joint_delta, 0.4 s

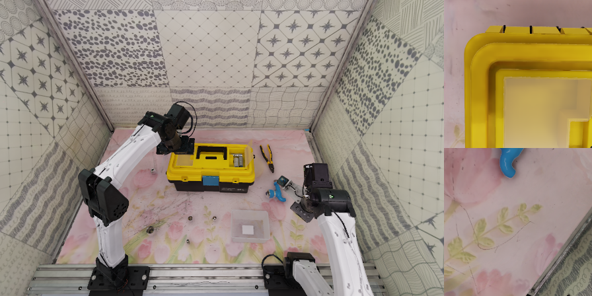R joints -2 51 59 -73 10 -51, 184 -342 196, 39 -19 -90, 62 -67 41, 55. L joints -29 114 120 -76 -11 -25, 405 117 216, 37 -1 -93, -3 -100 0, 92. Camera -140 -52 873, 65 -1 -76, 0 -100 0

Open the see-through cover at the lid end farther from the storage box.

R499491492515506508499
